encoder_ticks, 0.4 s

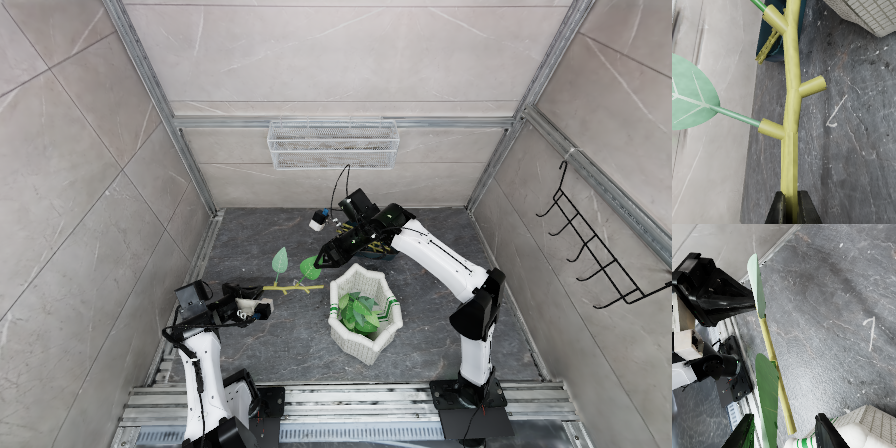R joints 43 113 119 -63 -36 3, 280 94 279, -8 74 -67, 75 -40 -53, 37. L joints 27 49 36 -39 55 112, 246 277 193, 68 -57 -45, -58 -6 -81, 8. Camera -127 77 902, 65 -3 -76, -4 -100 1
2543,3334,3404,1329,1640,2087,37,2351,2606,2461,1599,2669,3327,8

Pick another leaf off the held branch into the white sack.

2579,3308,3321,1445,1676,2129,38,2351,2606,2461,1599,2669,3327,0
